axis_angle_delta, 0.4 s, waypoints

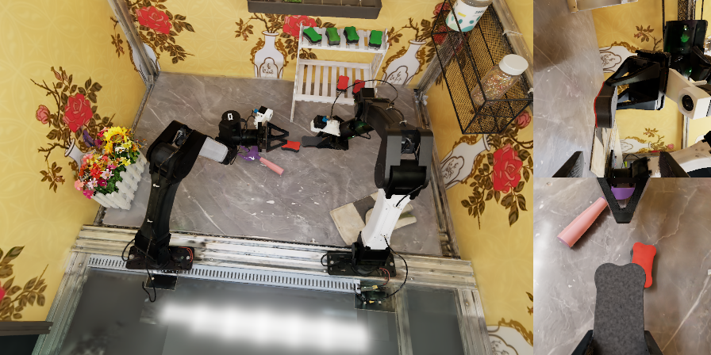R 386 -189 104, 9 70 -71, 99 0 13, 31. L 386 -68 119, 2 -100 -3, -15 -3 99, 56. Camera -171 -36 897, 46 2 -89, 3 -100 -1

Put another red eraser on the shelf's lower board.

right position: -0.2 0.3 1.7; rotation: 0.48 -0.79 0.39 2.6; gripper: 2.7
left position: -0.3 -0.1 -0.3; rotation: -0.90 -0.27 0.33 0.7; gripper: 5.7
